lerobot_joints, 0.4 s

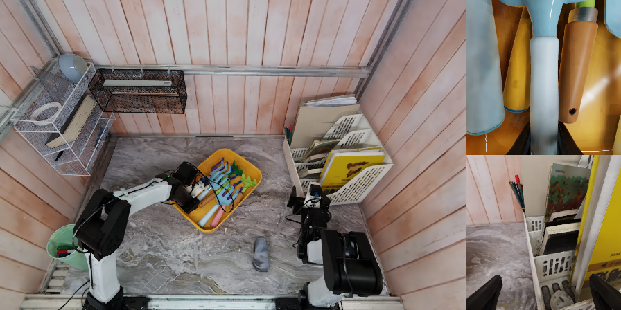R joints -4 91 12 71 4 0, 368 -344 126, 98 -15 -15, -15 -99 1, 89. L joints -28 115 74 -35 4 17, 362 96 19, 18 -19 -97, -72 -70 0, 24. Camera -82 -72 933, 61 1 -79, 1 -100 0
{"right_j1.pos": -4.5, "right_j2.pos": 90.9, "right_j3.pos": 12.1, "right_j4.pos": 71.3, "right_j5.pos": 4.2, "right_j6.pos": -0.3, "right_grip.pos": 100, "left_j1.pos": -27.8, "left_j2.pos": 114.6, "left_j3.pos": 74.5, "left_j4.pos": -35.4, "left_j5.pos": 4.4, "left_j6.pos": 16.9, "left_grip.pos": 27}

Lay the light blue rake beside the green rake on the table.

{"right_j1.pos": -4.5, "right_j2.pos": 90.9, "right_j3.pos": 12.1, "right_j4.pos": 71.3, "right_j5.pos": 4.2, "right_j6.pos": -0.3, "right_grip.pos": 100, "left_j1.pos": -24.2, "left_j2.pos": 109.1, "left_j3.pos": 93.3, "left_j4.pos": -60.3, "left_j5.pos": 5.5, "left_j6.pos": 20.8, "left_grip.pos": 0}
